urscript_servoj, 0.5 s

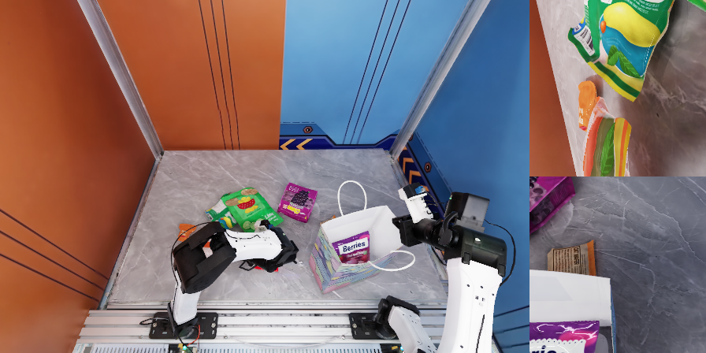R joints -23 50 67 -71 -26 -30, 212 -314 264, 67 20 -72, 28 -96 0, 2. L joints -60 110 67 -78 -54 -43, 236 164 85, 55 68 -49, -24 -43 -87, 10. Camera -138 51 879, 64 1 -77, 0 -100 -1
servoj([-0.3944, 0.8689, 1.1726, -1.2368, -0.4516, -0.5304]) # right
rq_move(249) # right
servoj([-1.0501, 1.9276, 1.1688, -1.3689, -0.9481, -0.7422]) # left
rq_move(228) # left

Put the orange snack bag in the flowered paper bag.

rq_move(255) # right
servoj([-1.0884, 1.6637, 1.5454, -1.5615, -0.6943, -0.6502]) # left
rq_move(238) # left
